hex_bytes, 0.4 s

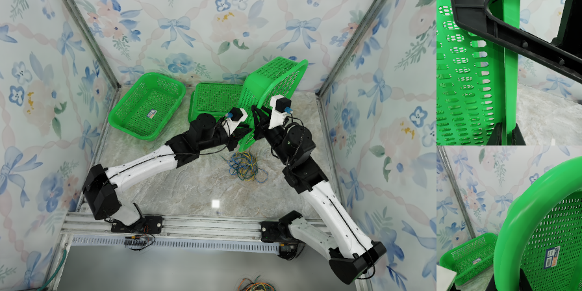R 129 566 425, -45 -1 89, 88 16 45, 15. L 112 655 406, 90 18 39, 40 -4 -91, 11. Camera 998, 1 89 46, 100 -2 0

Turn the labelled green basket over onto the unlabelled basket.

8A481466085FB8C8ECFFF89685E7C58816A2B60FFF
